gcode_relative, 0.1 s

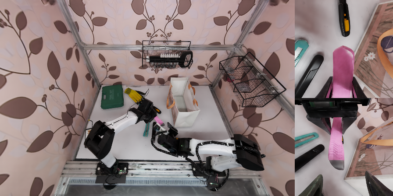R 224 -36 137, 89 15 -44, 43 -63 65, 66. L 324 31 114, 37 -51 -78, 43 -64 63, 29. Camera -127 76 891, 62 1 -78, 1 -100 -1

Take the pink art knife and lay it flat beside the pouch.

T1 G91 G1 X5.7 Y1.7 Z-3.5 A-0.3 B0.2 C0.3 S57.3
T2 G91 G1 X0.0 Y0.0 Z0.0 A0.0 B0.0 C0.0 S0.0
